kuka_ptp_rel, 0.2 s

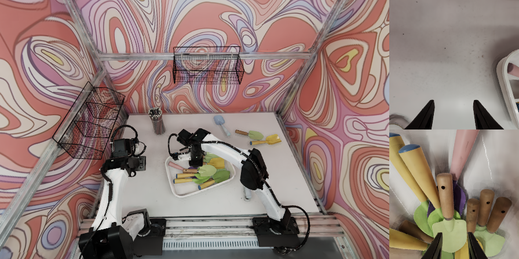R joints 52 132 123 -77 -1 -37, 282 65 100, 2 7 -100, 100 -1 2, 33. L joints 11 61 51 -52 5 8, 257 340 163, 48 2 -88, 4 -100 0, 50. Camera -122 64 892, 63 0 -78, -1 -100 -1

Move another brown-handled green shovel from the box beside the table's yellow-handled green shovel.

R: PTP_REL {A1 -0.02, A2 0.31, A3 0.50, A4 -0.33, A5 -0.13, A6 0.08}
R: GRIP(32.1)
